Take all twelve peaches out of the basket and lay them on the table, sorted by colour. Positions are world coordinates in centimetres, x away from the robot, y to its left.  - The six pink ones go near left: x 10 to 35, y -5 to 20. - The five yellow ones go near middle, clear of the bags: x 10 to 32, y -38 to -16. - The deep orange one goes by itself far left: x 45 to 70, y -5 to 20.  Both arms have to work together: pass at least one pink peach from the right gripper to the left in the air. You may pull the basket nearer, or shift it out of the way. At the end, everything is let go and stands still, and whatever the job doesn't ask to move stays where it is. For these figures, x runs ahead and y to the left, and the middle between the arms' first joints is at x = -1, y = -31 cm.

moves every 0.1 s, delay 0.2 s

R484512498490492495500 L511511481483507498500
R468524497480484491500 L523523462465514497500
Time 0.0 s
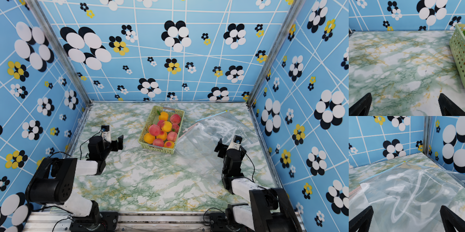C551 R572698365525527593595510472092 L414704381504541591600498496093

R445520500475473485500 L530506458460519494500
R432509506475466482500 L532488461462521492500
R423499508475460480500 L532481458460521488500
R422499505474458478500 L533481453457522485500
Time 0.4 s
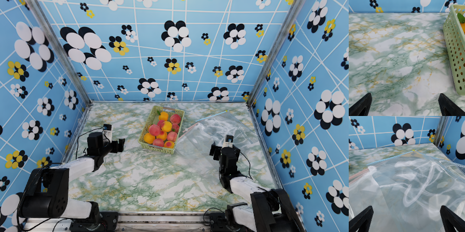C551 R562702365513540591599498487092 L419704375514560578599493488093

R422503502471456475500 L534475450454521480500
R423508498469454474500 L534470449451520477500
R425507495469454474500 L534466457452517474500
R427505493470454475500 L534460463455515473500
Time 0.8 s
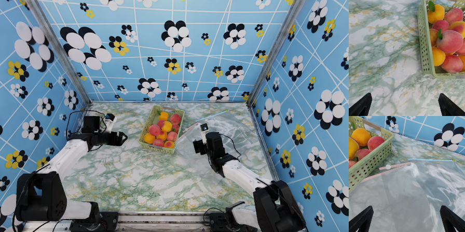C551 R537696371486558580593480530092 L427691371536578551593474475093

R428503492472455478500 L531460474465512476500
R430502493473457480500 L528461483474510480500
R433502494475461483500 L520474482483507486500
R436502494477465486500 L514485482488504490500
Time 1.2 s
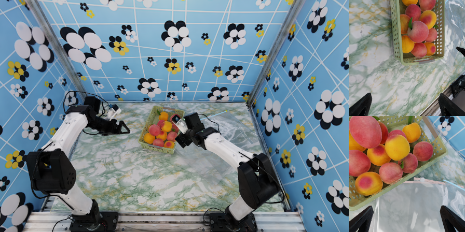C551 R511692378471579555565474572092 L435679369557581517582447477093

R440505497482470489500 L509493481491503493500
R442508501486474492500 L507494487494502495500
R455516501489481495500 L506494491496502495500
R466524501491486496500 L505494493498502496500
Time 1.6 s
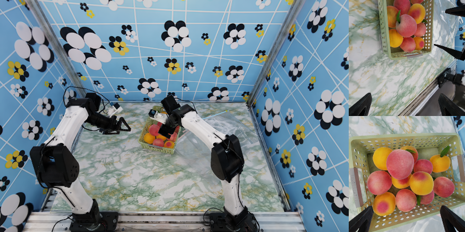C551 R487689386466588533535479591092 L437675367562578508578440480093

R485522492491491496500 L504495495498501496500
R494515490493494497500 L503497498
R499507487494496498500 L502498499
R498502489496496499500
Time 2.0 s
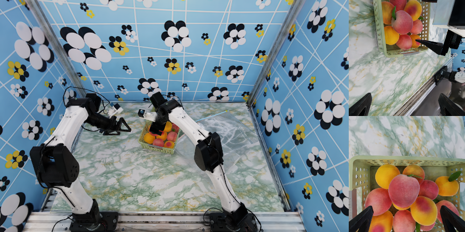C551 R475693391465590526524481595092 L438674366564576505576438481093

R497501491496497500500
R497501491497497500500
R496502493497498501500
R498505494497498500500
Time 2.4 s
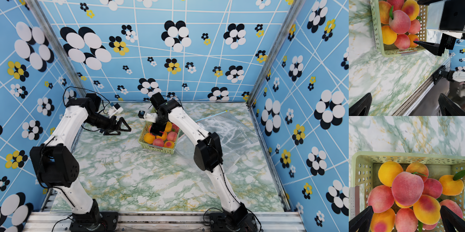C551 R476694389466591523522484596092 L439673365566575505575436481093

R499505496
R501504499
R501503501
R501502501
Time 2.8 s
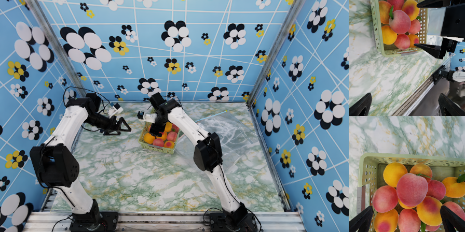C551 R475694387465591521520486597092 L439673365566575505575436481093

hold
hold
hold
hold
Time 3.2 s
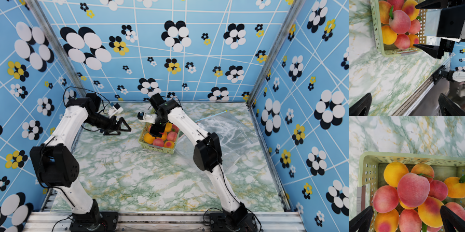C551 R475695387465592520519487597092 L439673365566575505575436481093

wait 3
R492509512505502503500
R485518522509503506500
R485527521507503505500
R486526519506502504500
R489522516504502503500
R493525511
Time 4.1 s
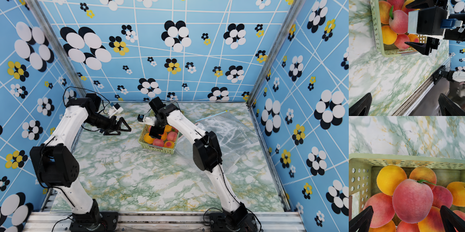C551 R473703390463590522520484597092 L439673365566575505575436481093

R496520506500502500495
R498512504500502500495
R498505503500502500492
R499502502500502500492
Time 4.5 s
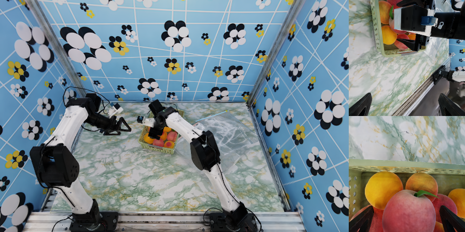C551 R471709393462589524520483596089 L439673365566575505575436481093

R499502502500502500492
R499502502500502500492
R499502502500502500492
R499501502501502500492
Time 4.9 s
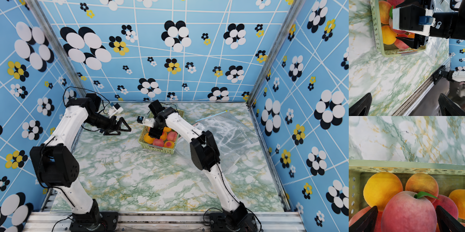C551 R471709393462589524520483596077 L439673365566575505575436481093

R499499502501501500492
R499498502501501500492
R500499500501500500492
R500499500500500500492
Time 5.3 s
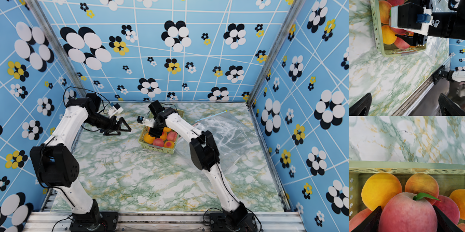C551 R471710393462589525522483596066 L439673365566575505575436481093

R500499500500500500492
R500500499500500499492
R500500499500500499495
R488474507506502510495
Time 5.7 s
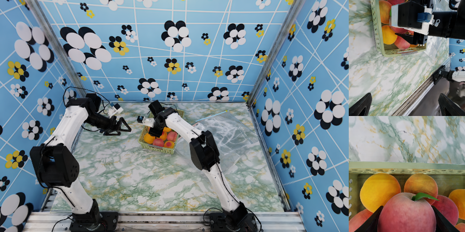C551 R470710394462589525522482596061 L439673365566575505575436481093

R476448515511504520506
R473436505513506530500
R472425492514505537500
R473424479514503542500
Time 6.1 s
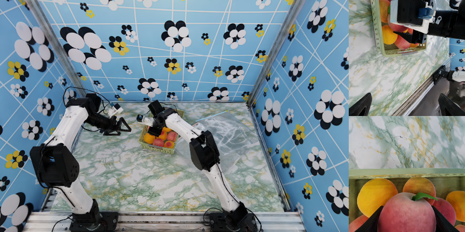C551 R468708395458586529526481594061 L439673365566575505575436481093

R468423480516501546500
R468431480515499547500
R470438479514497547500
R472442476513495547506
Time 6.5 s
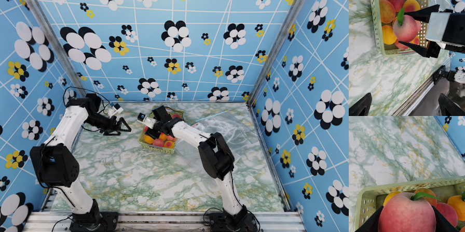C551 R463698387436567538537484591059 L439673365566575505575436481093

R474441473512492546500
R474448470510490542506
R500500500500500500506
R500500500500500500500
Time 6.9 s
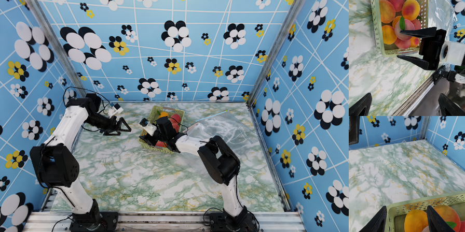C551 R457697380419542540541493591054 L439673365566575505575436481093

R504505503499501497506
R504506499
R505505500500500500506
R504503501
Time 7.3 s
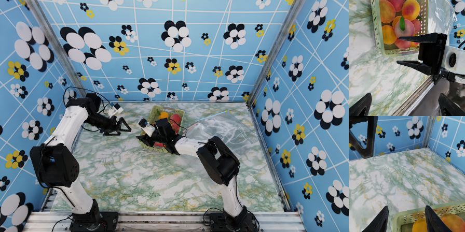C551 R454694377414535538539496592049 L439673365566575505575436481093

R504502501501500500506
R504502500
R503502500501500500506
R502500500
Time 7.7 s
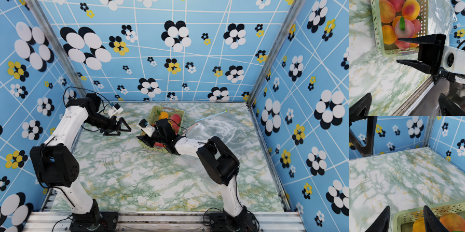C551 R454695377414535538539496592044 L439673365566575505575436481093

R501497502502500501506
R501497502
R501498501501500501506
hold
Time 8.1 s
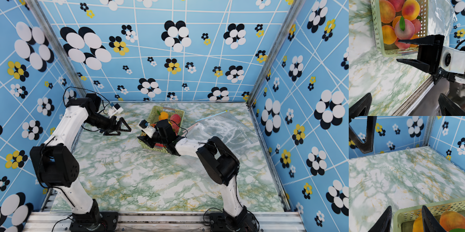C551 R454695377414535538539496592040 L439673365566575505575436481093

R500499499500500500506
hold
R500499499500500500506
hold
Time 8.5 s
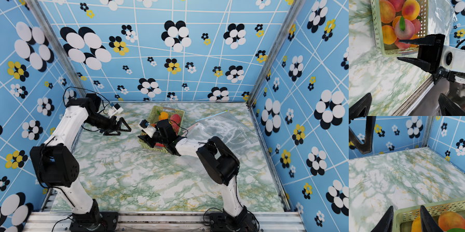C551 R455695377414534538539496592035 L439673365566575505575436481093

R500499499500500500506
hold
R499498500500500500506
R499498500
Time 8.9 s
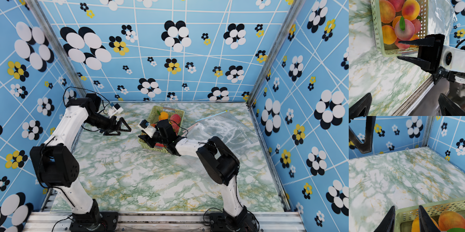C551 R455695377414534538539496592030 L439673365566575505575436481093

R500499500500500500506
hold
R500499500500500500506
hold
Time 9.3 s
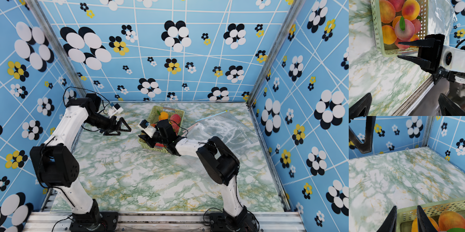C551 R455695377414534538539496592026 L439673365566575505575436481093

R500498500500500500506
hold
R500499500500500500506
hold
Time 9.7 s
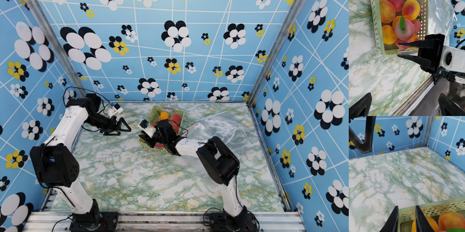C551 R455695377414534538539496592021 L439673365566575505575436481093

R500499500500500500506
hold
R500499500500500500506
hold
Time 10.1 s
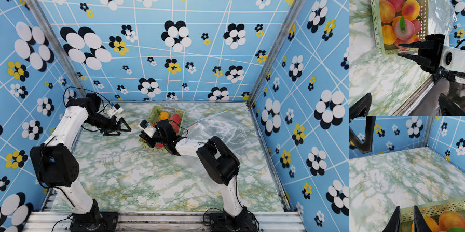C551 R455695377414534538539496592017 L439673365566575505575436481093

R500498500500500500506
hold
R499498500500500500506
R499497501
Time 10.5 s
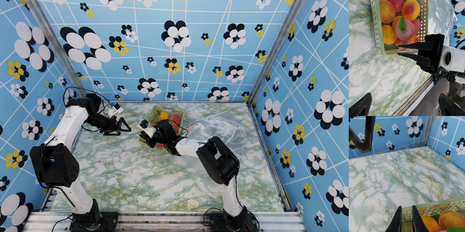C551 R455696377414535538539496592012 L439673365566575505575436481093

R499497501501500500506
R500497501
R499496501501500501506
R499496501
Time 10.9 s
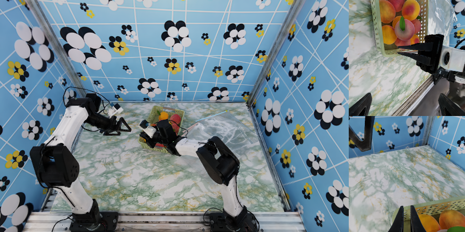C551 R455696377415536538539497592008 L439673365566575505575436481093

R499496501501500501506
R499496501
R500497501501500501506
R500497501
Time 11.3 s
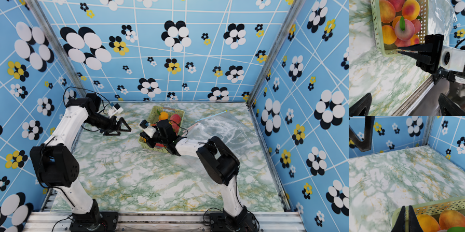C551 R455696377415535538539497592003 L439673365566575505575436481093

R500498501501500501506
R499498500
R499498500
hold
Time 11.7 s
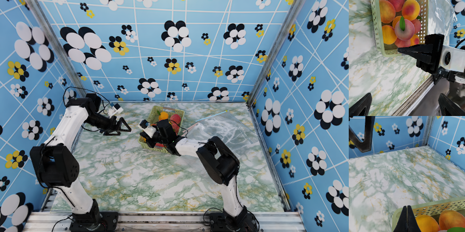C551 R455696377414535538539496592000 L439673365566575505575436481093

hold
hold
hold
hold
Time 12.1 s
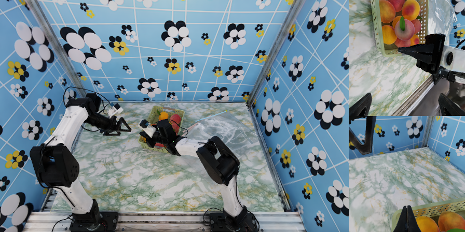C551 R454695377414534538540496592000 L439673365566575505575436481093

hold
R519514497479512489500
R538527495459525479500
R547519496452533475531
R549509496454537475531
R551513493457539473540
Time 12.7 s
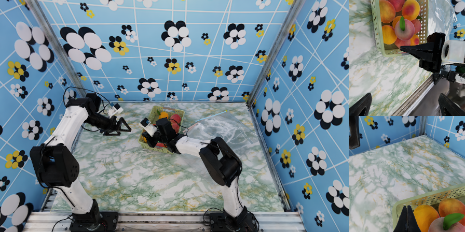C551 R459696377422548540549508587007 L439673365566575505575436481093

R554521489458541470536
R553529490461541469540
R550539492464540467532
R537549498470534471519
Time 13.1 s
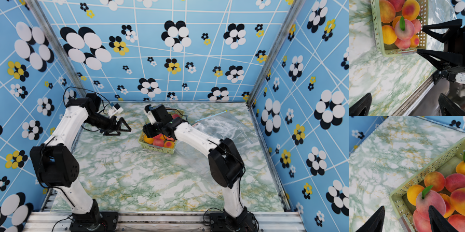C551 R467686379445572543577523560066 L439673365566575505575436481093

R525548504478527476506
R520540498484518482500
R518531491488511486500
R517525486491507489500
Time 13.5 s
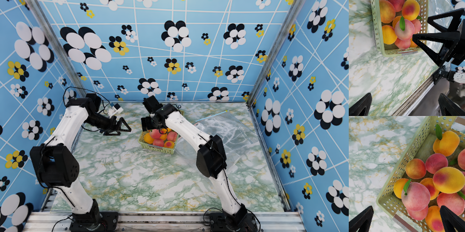C551 R472689383469587539593519532091 L439673365566575505575436481093

R512520489493504491500
R509519492495503492500
R508518492495502493500
R506517494496502494500
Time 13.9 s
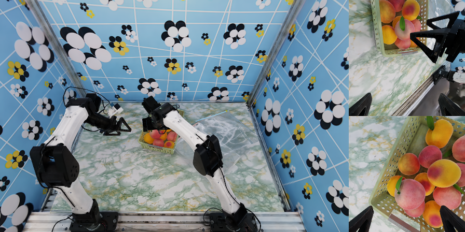C551 R474692383478591536596515523091 L439673365566575505575436481093

R504514496497501496500
R503509498498501497500
R501504500
hold
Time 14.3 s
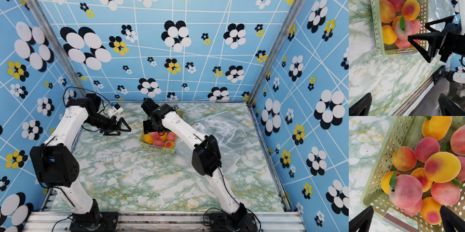C551 R476695381482593533597511521091 L439673365566575505575436481093

hold
R499497501
R499497501
R499497501
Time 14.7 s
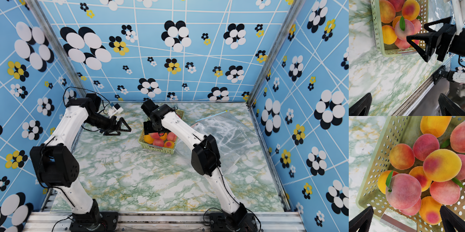C551 R476697381485593532597509521091 L439673365566575505575436481093

R499497501
R499497501
R499497501
hold
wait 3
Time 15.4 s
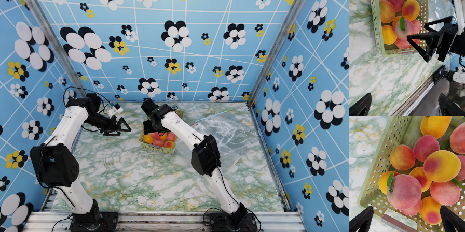C551 R476696381484593532597509521091 L439673365566575505575436481093

R492508508501499501500
R485516515502498502500
R485527516500499501500
R490538511
R496536504497499498500
R499530501497499498500
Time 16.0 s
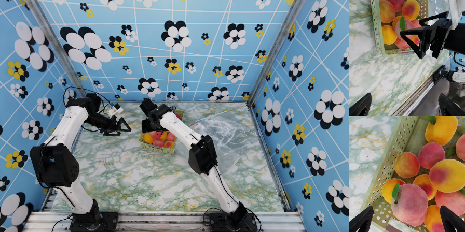C551 R473700385483592534597511521091 L439673365566575505575436481093

R500521501498499499495
R501518500498499499495
R501516499498499499492
R501513499498499499492
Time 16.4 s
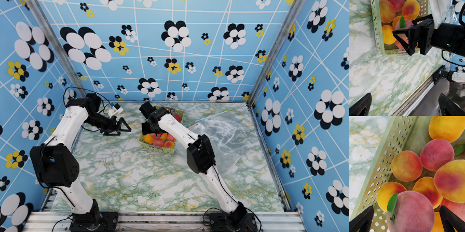C551 R472705386483593533597510521090 L439673365566575505575436481093

R501511499498499499492
R502511499498499499492
R502510499498499499492
R502509499498499499492
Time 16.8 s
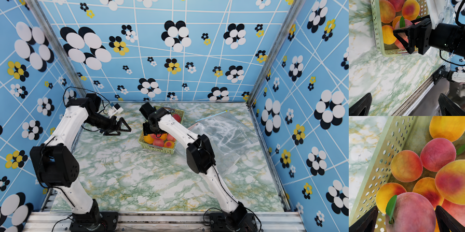C551 R472706386483593533597510521077 L439673365566575505575436481093

R500505499499499500492
R500502499499499500492
R500500500499500500492
R500498500500500500492
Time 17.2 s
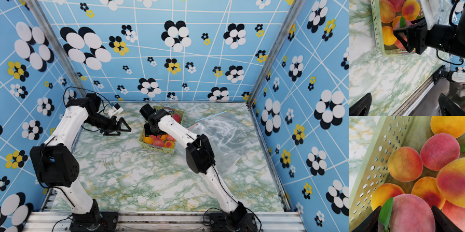C551 R472709385485593532597509521066 L439673365566575505575436481093

R499498500500500500492
R500498500500500500492
R500498500500500500495
R500498500500500500506
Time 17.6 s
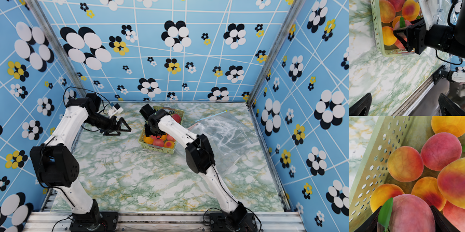C551 R472709385485594532597509522062 L439673365566575505575436481093

R500498500
hold
R485479505506496508500
R469460511512491515500
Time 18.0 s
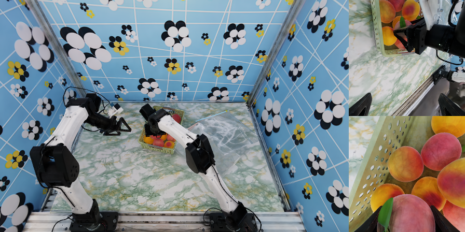C551 R472709385484594532597509522062 L439673365566575505575436481093

R465449506517485522500
R464440500521481527500
R467436490525478530500
R464430492531476534500
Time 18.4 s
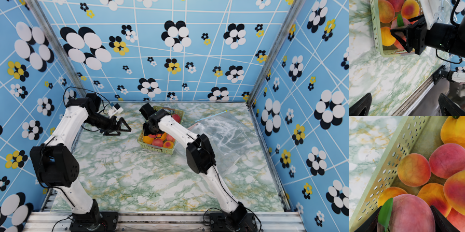C551 R468707386475591534594515529062 L439673365566575505575436481093

R464433491535475534500
R464435491537474534500
R466438489539473533500
R468436487541473533500
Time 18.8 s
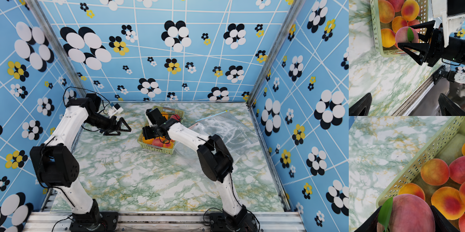C551 R464700380447575541581529552062 L439673365566575505575436481093

R470435483544474532500
R472433480546474532500
R474441477545476529500
R475449474542477527500
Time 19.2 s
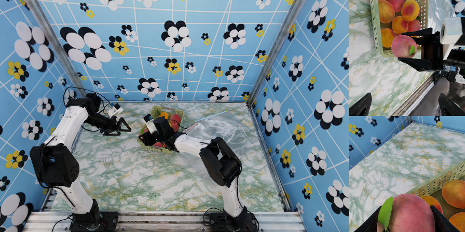C551 R459698377425552542561529574062 L439673365566575505575436481093

R476464475534481521500
R479483476525484515500
R486489482517489510500
R493486487511493507500
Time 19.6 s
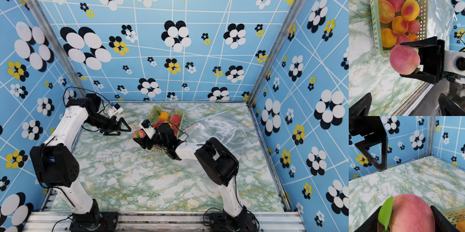C551 R450691372408519535537509593062 L439673365566575505575436481093

R498483491508496506500
R499484493506498505500
R500486494505499505500
R500488494504499504500
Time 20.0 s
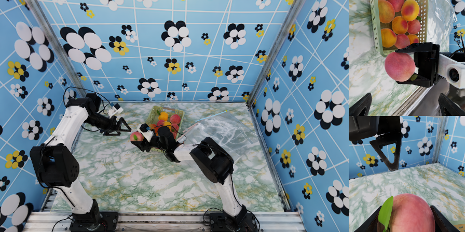C551 R448691370405513530530503595062 L439673365566575505575436481093

R500489494503499503500
R500490496503499503500
R500490498502500502500
R500491499
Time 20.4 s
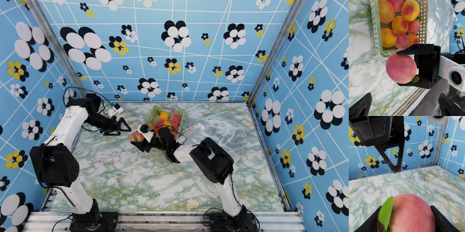C551 R447690369405510529529502596062 L439673365566575505575436481093

R500493500
R501494500
R501495501
R501497501
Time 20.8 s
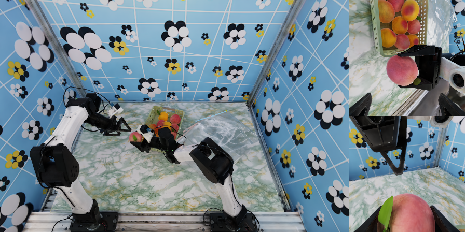C551 R447689369405508529529501596062 L439673365566575505575436481093

hold
R501502501
R501502501
R500502501
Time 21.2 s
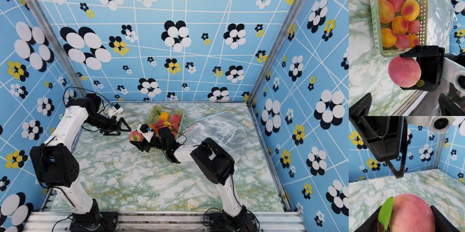C551 R447688368405507529529500596062 L439673365566575505575436481093

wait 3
L510511508502499500500
L519522515505498500500
L525529512504498500500
L525527510504499501500
L519518508504499501500
L514513507503499501500
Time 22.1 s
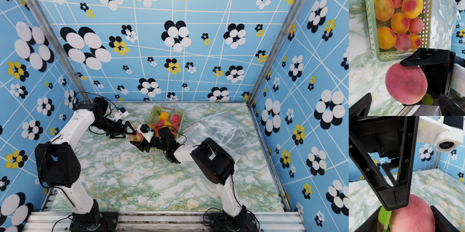C551 R447688368405508529529500596062 L445682365566575502574436482093

L508506506503499500495
L504503505503499500495
L501500505503499501492
L501500504502499501492
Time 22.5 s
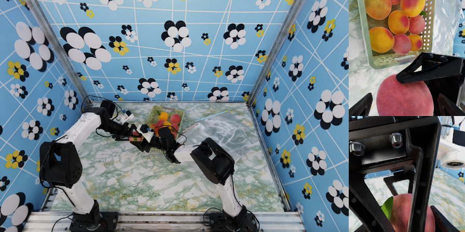C551 R447688368405508529529501596062 L449686365566575502574436482090

L500499504502499501492
L500499503502499500492
L500499503502500500492
L500499501501500500492
